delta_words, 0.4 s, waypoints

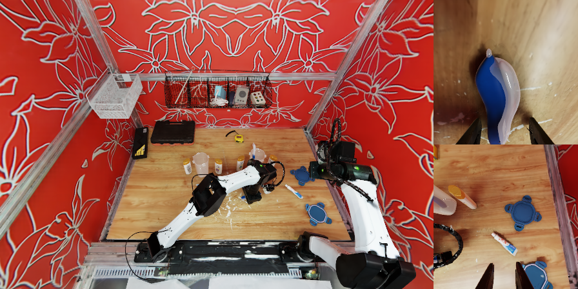R 412 641 399, 6 83 56, 99 0 -10, 24. L 159 859 368, -6 100 -4, 21 -2 -98, 49. Camera 873, 0 76 65, 100 0 0

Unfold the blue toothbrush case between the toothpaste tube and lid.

R right 0 open 1 L right 9 down 2 away 7 tipaway 1 tipright 2 close 19
